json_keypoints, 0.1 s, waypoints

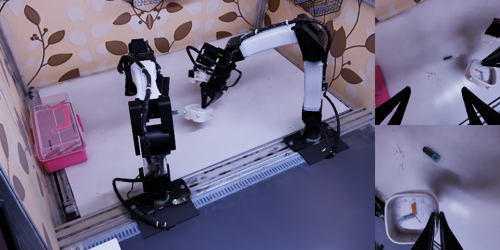R 251 1 86, 6 38 -92, 39 -86 -33, 6. L 282 201 194, 48 -28 -83, -50 -86 0, 93. Camera -621 516 950, 64 -33 -69, -45 -89 0
{"right": {"points": [244.2, -45.0, 196.9, 245.9, 12.3, 90.6, 256.2, -10.1, 81.9]}, "left": {"points": [224.9, 234.5, 293.9, 254.1, 151.9, 194.4, 310.7, 249.2, 194.0]}}

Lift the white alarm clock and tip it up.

{"right": {"points": [264.6, -50.9, 212.0, 249.3, 13.8, 111.6, 253.3, -3.3, 102.0]}, "left": {"points": [212.6, 243.4, 287.0, 256.2, 149.9, 203.8, 302.6, 251.5, 190.1]}}
